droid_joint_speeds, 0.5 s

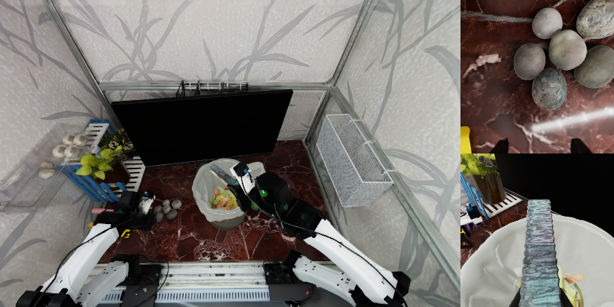R joints 47 52 61 -33 -1 0, 211 -79 337, 63 67 -40, 73 -69 0, 23. L joints -5 52 30 -47 2 8, 197 283 80, 37 -6 -93, -23 -97 -3, 50. Camera -122 -65 894, 65 -1 -76, -1 -100 0

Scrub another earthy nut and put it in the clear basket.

[0.00, 0.00, 0.00, 0.00, 0.00, 0.00, 1.00, 0.00, 0.01, 0.00, 0.00, 0.00, 0.00, 0.47]
